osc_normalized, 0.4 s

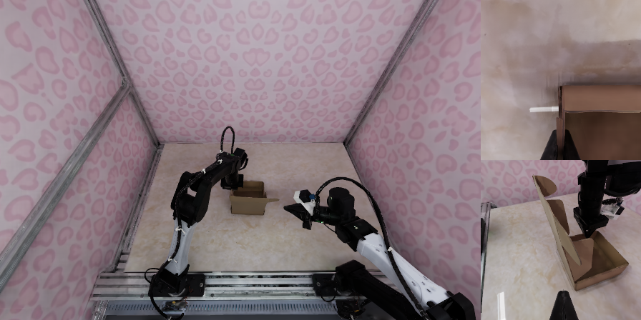R 218 -104 206, 35 87 -34, 93 -38 0, 0. L 402 105 43, 9 -2 -100, -5 -100 1, 5. Camera -113 73 892, 63 0 -77, 0 -100 0

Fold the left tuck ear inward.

[-0.004, 0.000, -0.009, -0.003, 0.007, -0.003, 1.00, 0.000, 0.000, 0.000, 0.000, 0.000, 0.000, 0.92]
